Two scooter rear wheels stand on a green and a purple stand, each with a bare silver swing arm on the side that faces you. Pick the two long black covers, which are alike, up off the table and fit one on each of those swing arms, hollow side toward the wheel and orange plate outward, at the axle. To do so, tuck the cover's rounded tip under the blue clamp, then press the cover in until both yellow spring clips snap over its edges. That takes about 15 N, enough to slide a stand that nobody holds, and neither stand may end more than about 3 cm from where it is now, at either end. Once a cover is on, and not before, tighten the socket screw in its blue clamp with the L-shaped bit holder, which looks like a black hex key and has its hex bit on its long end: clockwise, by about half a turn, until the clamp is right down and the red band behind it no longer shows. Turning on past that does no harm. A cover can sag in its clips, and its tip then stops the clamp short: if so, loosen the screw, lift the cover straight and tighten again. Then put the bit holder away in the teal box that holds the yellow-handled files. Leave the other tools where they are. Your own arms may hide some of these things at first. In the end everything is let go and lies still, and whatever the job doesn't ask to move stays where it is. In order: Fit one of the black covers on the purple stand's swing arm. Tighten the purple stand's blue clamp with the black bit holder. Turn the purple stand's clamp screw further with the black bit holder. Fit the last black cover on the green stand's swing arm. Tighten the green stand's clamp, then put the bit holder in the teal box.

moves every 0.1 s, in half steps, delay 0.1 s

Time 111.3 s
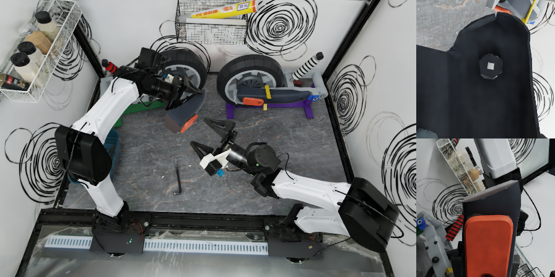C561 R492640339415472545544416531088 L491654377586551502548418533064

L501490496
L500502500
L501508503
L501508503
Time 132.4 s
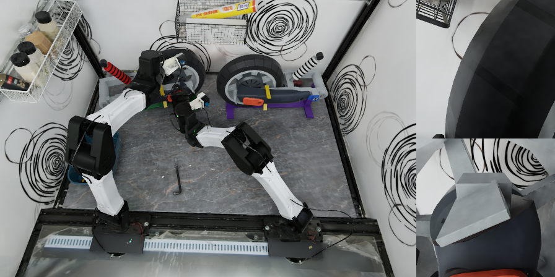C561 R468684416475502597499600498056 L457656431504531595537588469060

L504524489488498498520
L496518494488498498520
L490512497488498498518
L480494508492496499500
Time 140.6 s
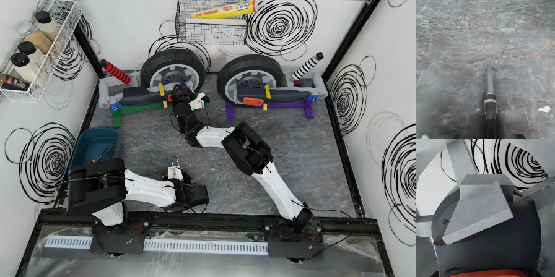C561 R469684416477502597500600498056 L469714337485559579598501518036

L502528501
L503524497
L502522494
L500518494
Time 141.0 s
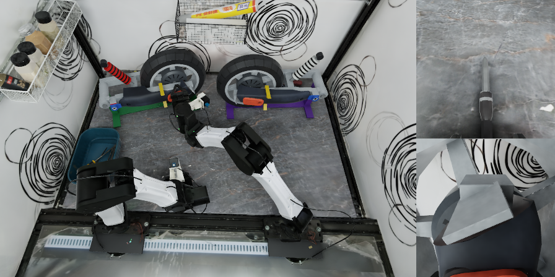C561 R469684416477502597500600498056 L469718338485559579598501517036

L499518491
L498522487
L496524486
L497524484
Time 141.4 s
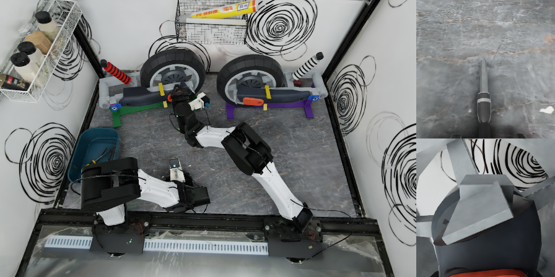C561 R469684416477502597500600498056 L470718338485557581598501518036

L495524484492502499500
L495524484490502499500
L495524484490502499500
L495524484490502499500
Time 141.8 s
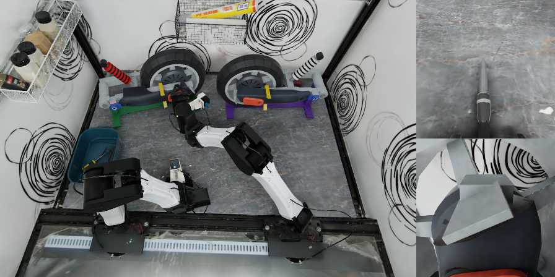C561 R469684416477502597500600498056 L470718338485555582598500518036

L495524484490502499500
L494522486489502501500
L494522486487502500500
L494522486487502500500
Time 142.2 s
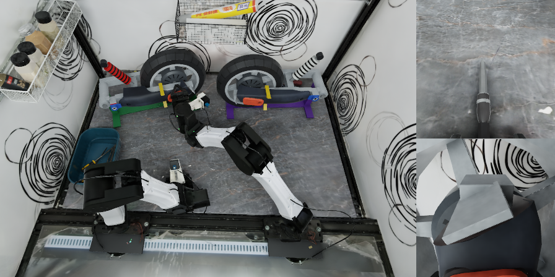C561 R469684416477502597500600498056 L470718338486554583599500517036

L494522486487502500464
L494522486487500500464
L502522486486500498485
L502522486486500498491
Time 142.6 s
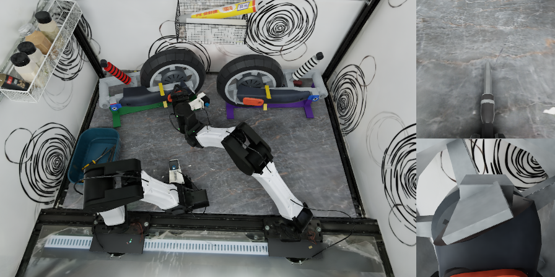C561 R469684416477502597500600498056 L469718338485553583599501517010

L502522486486502498491
L502522486486502498491
L502522486486502498491
L502522486486502498491
L502522486486502498491
L502522486486502498491
L502522486486502498491
L502522486486502498491
L502522486486502498491
L502522486486502498491
L502504486486502498491
L502486488486502498491
L498466499487502489491
L496450511491504482491
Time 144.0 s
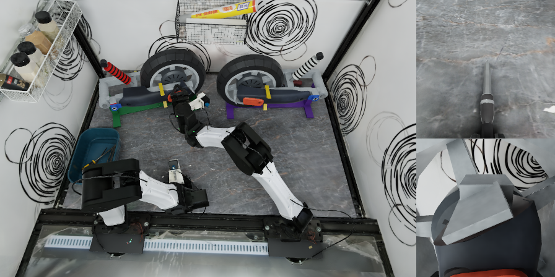C561 R469684416477502597500600498056 L469718337486556582599500517009

L488444536499506470491
L480450557507506464491
L482456570512508456491
L497452575516514450491
